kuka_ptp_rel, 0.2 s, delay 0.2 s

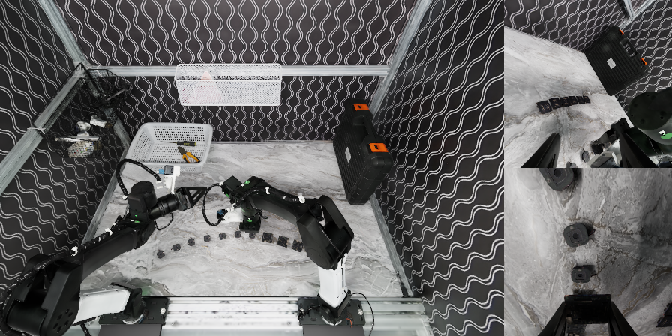R joints 46 109 83 -62 4 -38, 257 -58 72, 4 -4 -100, 99 -11 5, 37. L joints -15 73 29 30 39 -38, 324 115 205, 59 -79 -18, -48 -52 71, 56. Camera -125 -62 879, 63 0 -78, 0 -100 0

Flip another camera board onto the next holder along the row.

R: PTP_REL {A1 -0.09, A2 0.11, A3 0.10, A4 0.00, A5 -0.07, A6 -0.12}
R: GRIP(31.4)
L: GRIP(57.4)
